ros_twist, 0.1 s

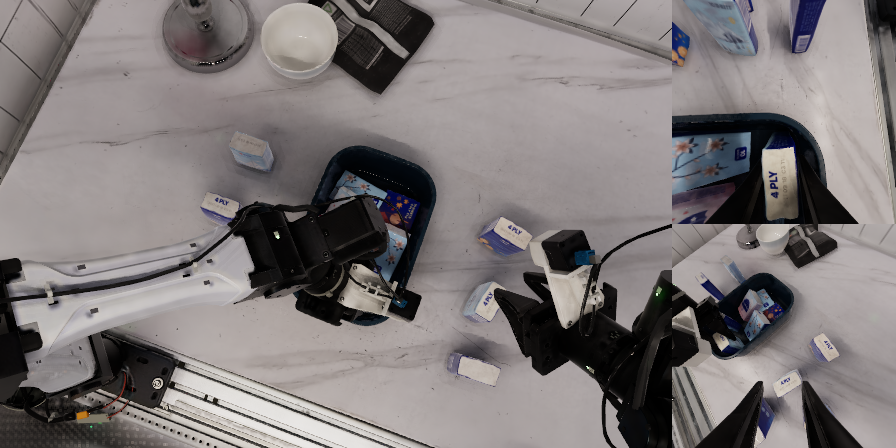R 265 -182 164, 38 57 -72, 72 -68 -16, 38. L 204 -12 59, -5 -48 -87, -100 6 2, 31. Camera 145 0 751, 20 7 -98, 34 -94 0

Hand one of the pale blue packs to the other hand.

right_twist: {linear: {x: 0.000, y: 0.000, z: 0.000}, angular: {x: 0.00, y: 0.00, z: 0.00}}
right_gripper: {position: 0.039}
left_twist: {linear: {x: 0.009, y: -0.006, z: 0.137}, angular: {x: -0.02, y: -0.02, z: 0.00}}
left_gripper: {position: 0.032}
